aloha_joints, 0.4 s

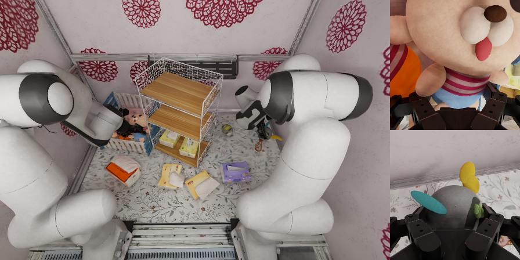R joints -5 17 -2 -130 -49 132 87, 492 -468 108, -11 -57 -82, -98 18 1, 76. L joints 16 13 -16 -141 -59 151 10, 495 261 88, 19 -46 -87, -5 -89 46, 74. Camera -140 -48 878, 65 -2 -76, -2 -100 1
[0.282, 0.221, -0.271, -2.458, -1.034, 2.639, 0.179, 0.87, -0.079, 0.302, -0.043, -2.263, -0.860, 2.300, 1.519, 0.89]

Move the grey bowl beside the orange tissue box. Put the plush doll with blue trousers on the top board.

[0.278, 0.135, -0.259, -2.484, -0.971, 2.584, 0.097, 0.40, -0.079, 0.306, -0.043, -2.256, -0.862, 2.303, 1.522, 0.42]
